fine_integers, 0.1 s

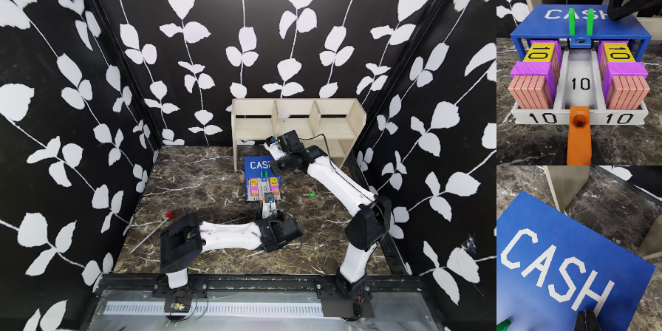R 412 -51 221, 49 34 -80, 57 -82 0, 2. L 258 -17 163, 93 7 -37, 7 -100 1, 16. Camera -134 55 883, 64 0 -77, 1 -100 1
41182,-5098,22091,-26847,-8467,-8890,210,25792,-1742,16318,-25679,-998,-17415,1586

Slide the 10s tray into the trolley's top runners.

41105,-5424,21606,-27035,-8420,-8637,296,28144,-2223,16628,-25836,-782,-17398,0
